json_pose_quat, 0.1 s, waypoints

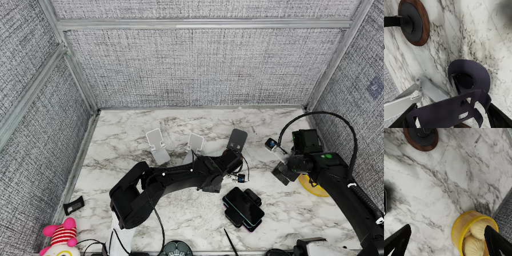R 295 -281 169, 52 1 -86, 63 -68 37, 92. L 308 -24 80, 53 -5 -85, -83 14 -53, 83. Camera -140 57 896, 64 0 -77, -1 -100 -1
{"right": {"position": [0.295, -0.281, 0.169], "rotation": [0.103, 0.882, 0.386, 0.249], "gripper": 0.092}, "left": {"position": [0.308, -0.024, 0.080], "rotation": [0.192, -0.626, 0.729, -0.201], "gripper": 0.083}}

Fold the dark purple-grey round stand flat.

{"right": {"position": [0.295, -0.280, 0.169], "rotation": [0.104, 0.883, 0.385, 0.247]}, "left": {"position": [0.288, -0.011, 0.059], "rotation": [0.146, -0.634, 0.748, -0.133], "gripper": 0.066}}
